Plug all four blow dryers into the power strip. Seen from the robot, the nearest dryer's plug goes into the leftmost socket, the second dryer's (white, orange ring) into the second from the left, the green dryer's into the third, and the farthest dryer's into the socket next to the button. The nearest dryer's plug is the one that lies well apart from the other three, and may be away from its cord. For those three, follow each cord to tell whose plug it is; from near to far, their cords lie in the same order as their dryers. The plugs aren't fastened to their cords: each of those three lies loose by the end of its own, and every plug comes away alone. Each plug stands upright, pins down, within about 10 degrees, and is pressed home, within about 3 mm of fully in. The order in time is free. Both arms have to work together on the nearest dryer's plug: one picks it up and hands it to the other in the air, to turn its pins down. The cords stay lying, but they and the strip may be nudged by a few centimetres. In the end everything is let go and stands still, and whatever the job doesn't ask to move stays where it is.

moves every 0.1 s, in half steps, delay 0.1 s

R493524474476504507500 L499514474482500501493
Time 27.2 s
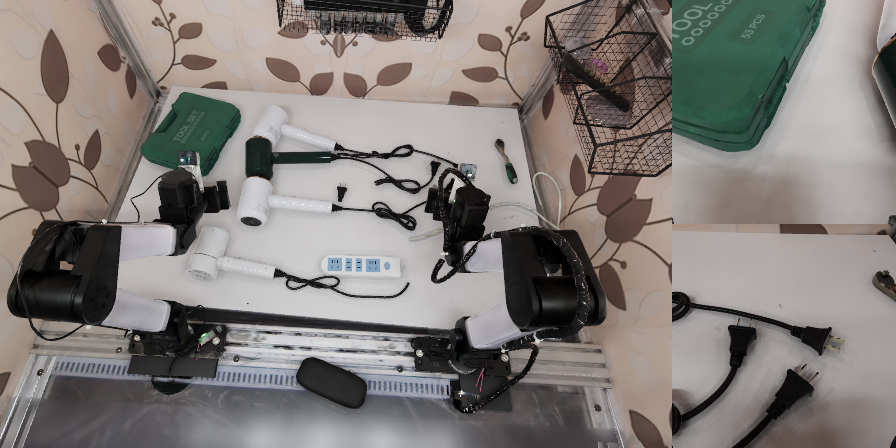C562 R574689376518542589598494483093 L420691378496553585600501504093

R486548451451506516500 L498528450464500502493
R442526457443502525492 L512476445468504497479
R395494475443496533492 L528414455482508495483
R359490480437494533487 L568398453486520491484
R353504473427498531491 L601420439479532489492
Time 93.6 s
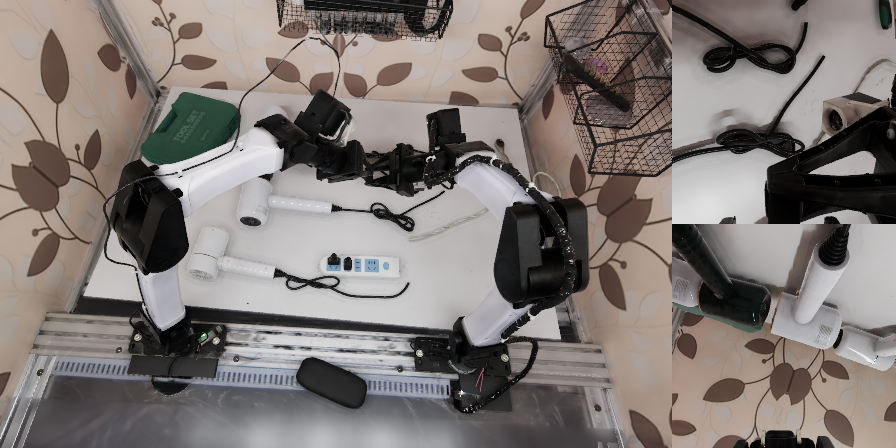C562 R517667370417552518498530404027 L517664366564575518577440479037

hold
hold
L498500500500500500462
L498500500500500500462
L496500500502500502486
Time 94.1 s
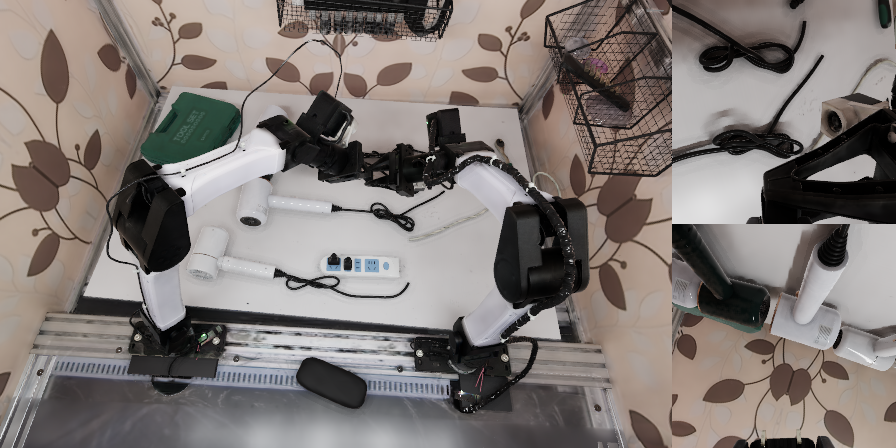C562 R517668370417553518498529404027 L517665366564574518576439479014

L496502500500500502487
L496502502500500502487
L496502500500500502487
L496502500
L496502500
L496502500
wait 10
R500504490498496498514 L496506494498502504490
R501508482496494498514 L492510490496502506490
R525510479497494488518 L473502483503508512490
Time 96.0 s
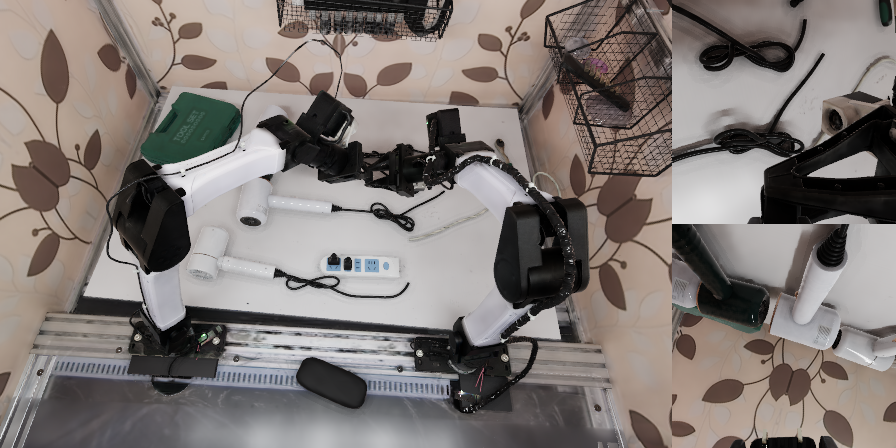C562 R518668369417553518498529404034 L517665366564575517577440478014

R551510480501496478509 L461488482509514514490
R585510510510498458511 L466480463519530521490
R610512539519500441507 L476468447527546525490
R611524559525494425500 L491468436533560529490
R609552561518488413500 L507472428535568530490
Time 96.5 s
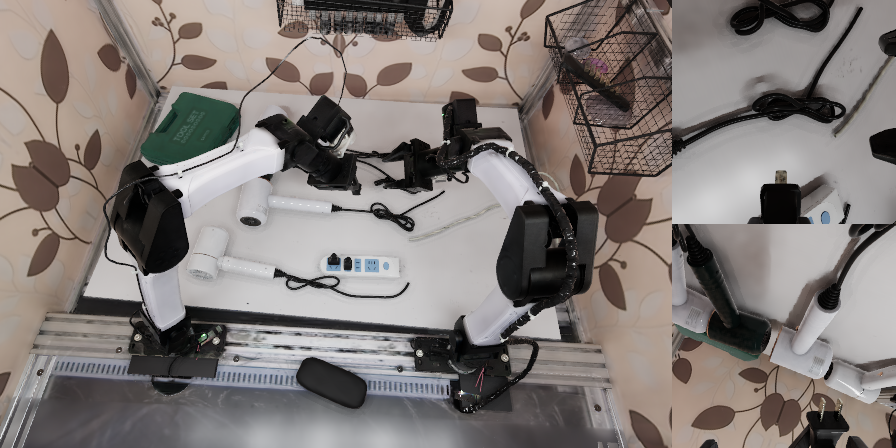C562 R530666373429567523505538407054 L511668360553584511581454463014

R605576557506482408500 L513484425535574532490
R605578557502480404500 L509500428532574535490
R607570557500476404500 L505512436530574537490
R605562555498472402500 L505526440526574541490
R597558558494470406500 L505534440524576541490
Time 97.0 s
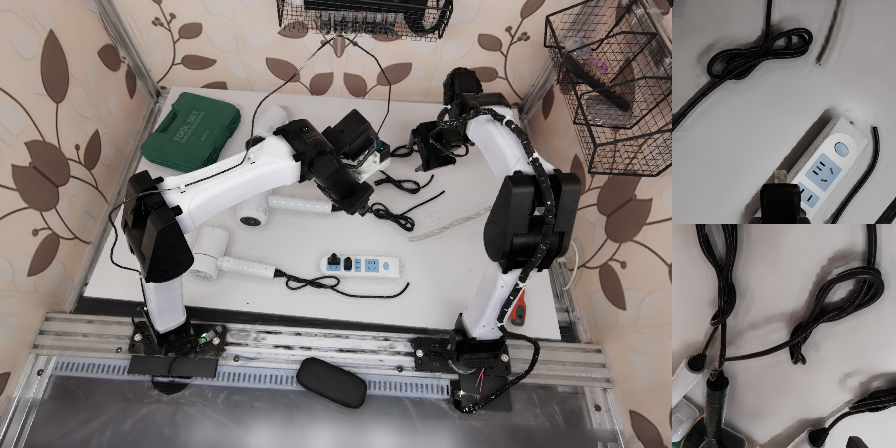C562 R548675389470591527534537413054 L514665345539592506559480422014

R589556560490470410500 L505534438522578541490
R575558557489474424500 L505530438520576537490
R562558553489478434500 L511524439520574535490
R545556528488484452500 L518532449515562529490
R531554511487488467500 L524538455509550526490
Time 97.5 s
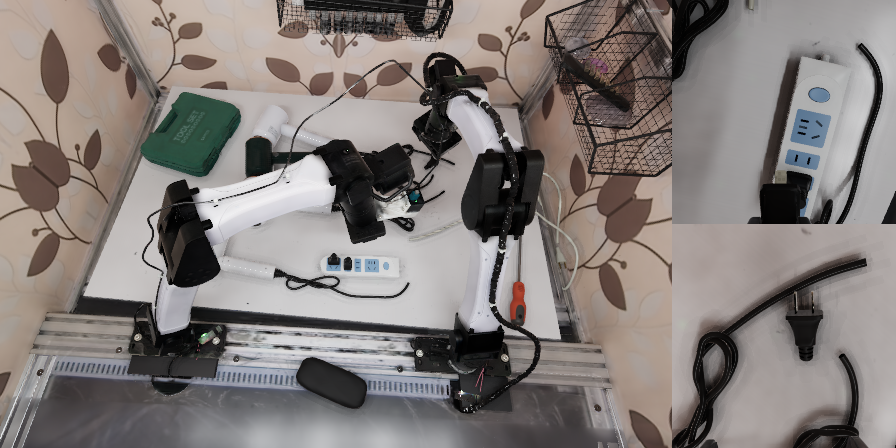C562 R561684404509596525560515421054 L518670332520598504515501401014

R518538497489494478500 L513556477503530522490
R512526495491496486500 L506568494499514520490
R506516496494498490500 L498572502495504520490
R502514496496500492500 L498572506495500518490
R502516496496500492500 L500562506495498514490
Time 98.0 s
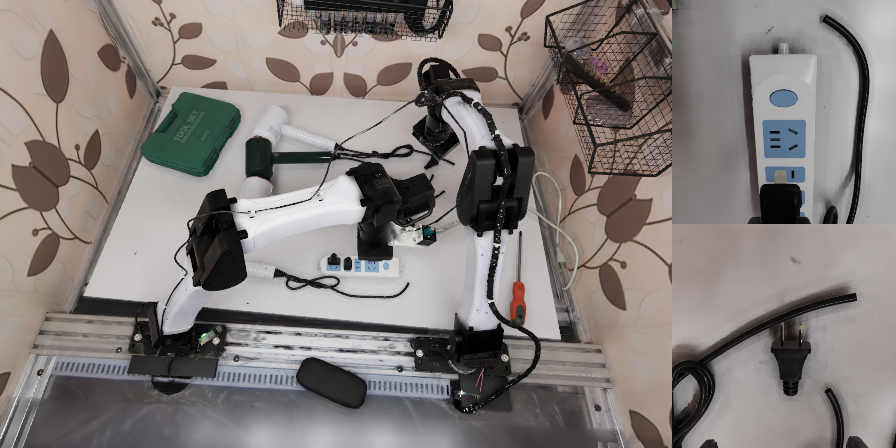C562 R564688405516596523564507423054 L520680328507600502496502400014

R502518496494500492500 L502550506494496510490
R502518496494500494500 L502530506496496506490
R502514496 L502516506
R502506496 L500508506
L500506504
